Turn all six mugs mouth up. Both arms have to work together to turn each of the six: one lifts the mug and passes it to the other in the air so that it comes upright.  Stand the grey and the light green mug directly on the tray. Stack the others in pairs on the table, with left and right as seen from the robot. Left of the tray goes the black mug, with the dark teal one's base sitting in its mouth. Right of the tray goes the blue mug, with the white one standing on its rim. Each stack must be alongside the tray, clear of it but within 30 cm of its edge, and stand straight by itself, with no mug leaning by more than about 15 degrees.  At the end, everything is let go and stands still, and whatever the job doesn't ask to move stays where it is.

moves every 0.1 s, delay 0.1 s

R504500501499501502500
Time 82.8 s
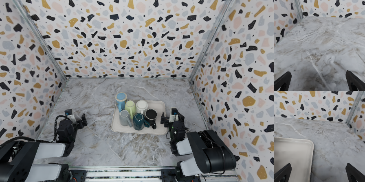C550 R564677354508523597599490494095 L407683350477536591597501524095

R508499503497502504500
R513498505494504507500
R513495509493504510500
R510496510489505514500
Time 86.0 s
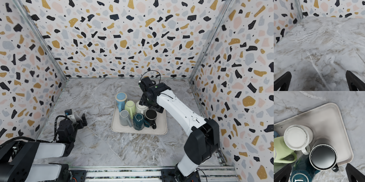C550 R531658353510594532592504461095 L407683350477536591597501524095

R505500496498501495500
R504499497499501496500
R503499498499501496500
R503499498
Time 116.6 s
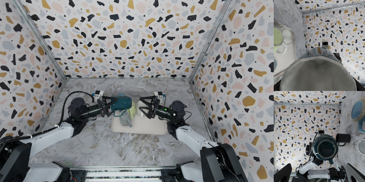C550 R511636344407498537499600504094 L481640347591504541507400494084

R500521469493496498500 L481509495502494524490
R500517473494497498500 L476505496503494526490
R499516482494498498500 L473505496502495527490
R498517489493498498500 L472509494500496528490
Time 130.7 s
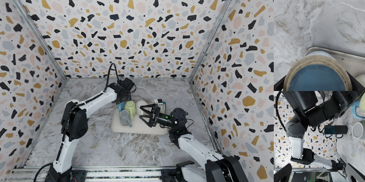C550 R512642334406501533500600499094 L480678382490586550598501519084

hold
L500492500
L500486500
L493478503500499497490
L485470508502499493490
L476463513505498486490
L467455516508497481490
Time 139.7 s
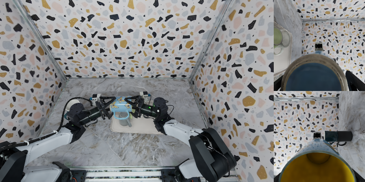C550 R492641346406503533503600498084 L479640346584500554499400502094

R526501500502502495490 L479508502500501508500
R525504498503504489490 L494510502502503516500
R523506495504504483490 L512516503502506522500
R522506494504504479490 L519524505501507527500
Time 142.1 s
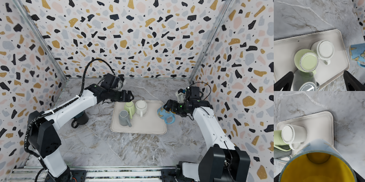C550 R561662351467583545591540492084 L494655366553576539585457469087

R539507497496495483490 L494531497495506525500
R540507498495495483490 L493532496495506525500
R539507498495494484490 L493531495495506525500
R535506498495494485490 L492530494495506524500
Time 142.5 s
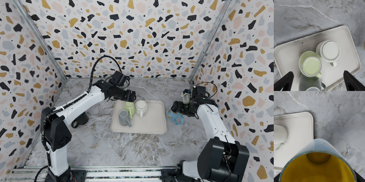C550 R574666352482589542597523493084 L496657369541583538589473463087

R526504497496495489490 L490528492494505520500
R520502497495495491490 L489527492494504518500
R517501498495495492490 L489525492493504517500
R515500499495495493490 L491524493494504516500
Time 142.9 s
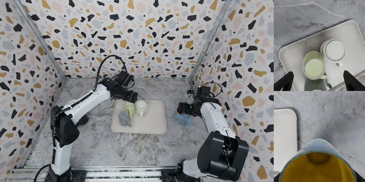C550 R584669352492592538599511495084 L497659370532587537589485458087

R512501497495496494490 L492524491493504515500
R511500496495497496490 L491525489493503514500
R508500496495497497490 L491524490493503513500
R507499497496497497490 L491523491493502512500
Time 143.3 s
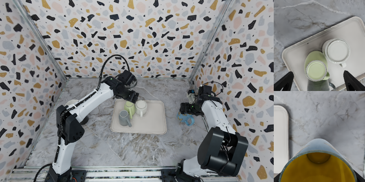C550 R589670352496593536600505498084 L498660371527589536589491454087

R506499496496497497490 L491522491493502511500
R506499496496498497490 L492522491493502511500
R504498497496498498490 L491522490493502511500
R502497497497499499490 L492521490493501510500
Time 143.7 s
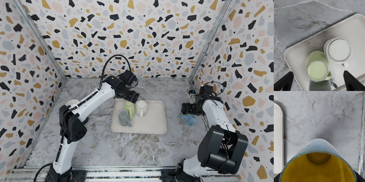C550 R592671352499594534600501500084 L498661371525590535588495453087

R499497496497499500490 L491521489493500509500
R498497496 L491521490494500508500
R498497496497499501490 L491520490494500508500
R497497496 L492519491494500507500
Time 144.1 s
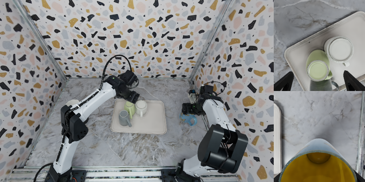C550 R592671353500594534600500501084 L497662371522591534588497452087

R498498496 L494517493495500505500
R498499496 L496511495496500503500
R498500497 L498504497
hold
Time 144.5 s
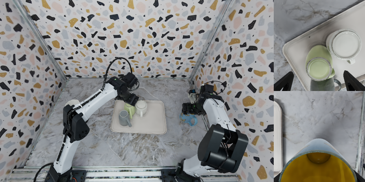C550 R592670352499595532600500502084 L496666368517594530588499452087

L501498501
L501498501
L501498501
L501498501
L501498501
L501498501
L501498501
L501498501
L501498501
L501498501
L501498501
L501498501
L501498501
L501498501
L501498501
L501498501
hold
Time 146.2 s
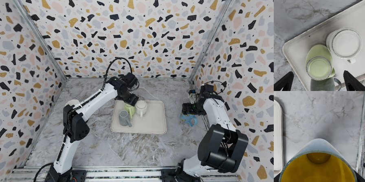C550 R592670351499595531600501502084 L495666368517594529588499452087

hold
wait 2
R500505501 L500506500
R500510501 L500512500500500501500
R500516500 L499519499
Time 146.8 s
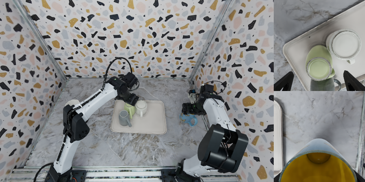C550 R592670352499595531600501502084 L496666369517594530588499452087

R499522498500501500490 L499521498498500502500
R498525495 L499521498
R498524495500500500490 L500519499
R499518497 L499524498499500501500
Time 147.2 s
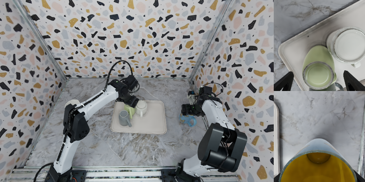C550 R592674352500595533600500502084 L496673368516594528588499452087

R499513498 L499522499
R499509498 L500512500
R499507497 L500506500
R498508495 L500502499
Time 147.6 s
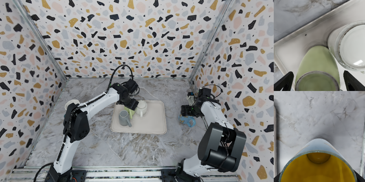C550 R593676353500594534600499502084 L496679368515595527588500452087

R498508494 L499501498
R498508493 L498502497
R498506494 L497502497
R498503496499500500514 L497501497499500501460
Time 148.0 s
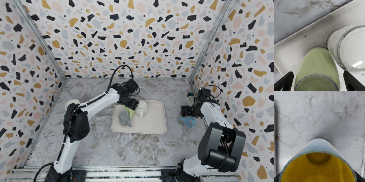C550 R592678352500594534600499502084 L496680369516595528588499452087

R499502498499500500510 L498499498499500501460
R499502497499501500510 L498498498499500501460
R499502496 L498498498499500501460
R499502495 L498498498499500501460
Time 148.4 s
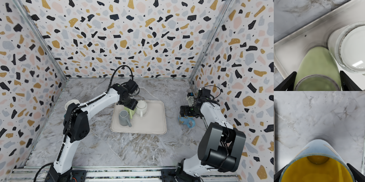C550 R593678353500594535600499502093 L496680368516595528588500452073

R499502495 L498498498
R499492496 L498491498
R499483496 L499484498
R497465497499500501500 L496474506500498498490
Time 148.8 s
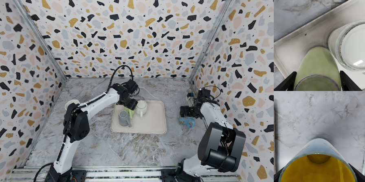C550 R592678352500594534600500501093 L495680368515595527588500452073

R497450501501501502500 L494468515501495494490
R485440499502503508500 L490465522501492489490
R472440494500505515500 L485465528501489485490
R458451488499507522500 L484464527500487481490
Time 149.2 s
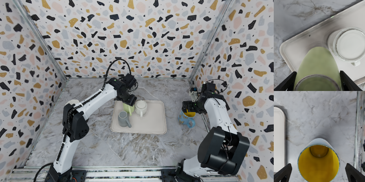C550 R592663353499593536600502499093 L493669370519594527589496455073

R449460486498507526500 L487459523501487477490
R445471484497508528500 L495452515503488474490
R445475487498508528500 L502443509506490471490
R458481492499507522500 L507445506508493475490
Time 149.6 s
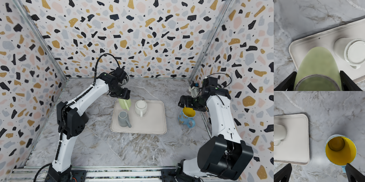C550 R581652351484591537598520493093 L486666376525593526593483468073

R458482493500506522500 L510444506510493473490
R456484493500506523500 L510448506510493472490
R461488494499505520500 L509457506508494476490
R458488494499505521500 L510453505509494474490
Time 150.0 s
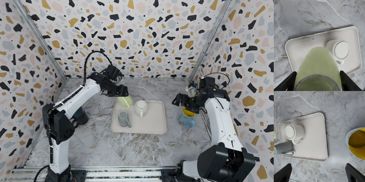C550 R569647348469587539591539486093 L485657373539587529591467476073

R457488495500505522500 L512449505510494472490
R462490496500504519500 L511453502510495474490
R460488497501503521500 L511450500510496473490
R457486498501503522500 L513448500511496470490
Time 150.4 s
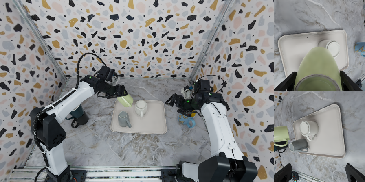C550 R556645344454579540580556480093 L485652370552580532586451485073

R462489499501502520500 L512452500511497473490
R459487498501502521500 L512452497510497471490
R458486499501503523500 L514450496511497469490
R464488499501502519500 L512453497511498473490
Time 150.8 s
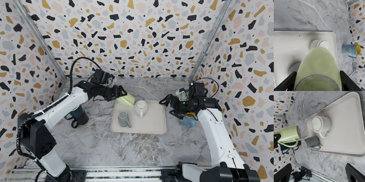C550 R545643342442570541568569477093 L485649365563570535576436490073

R463486499501501522500 L513452495510498471490
R461484500502501524500 L513450493510499468490
R457486497501500527500 L511455486509499465490
R456483497501500529500 L511455483508500463490
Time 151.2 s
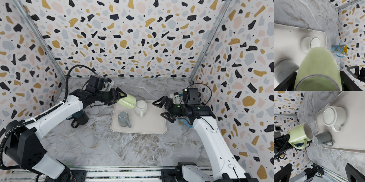C550 R534643339430559541553581474093 L486648360573558537563423496073

R461479499501500530500 L511454483508500462490
R464477500501500530500 L510453485508501462490
R475477504502499522500 L509451493510502469490
R479476504502498520500 L507452494511502471490
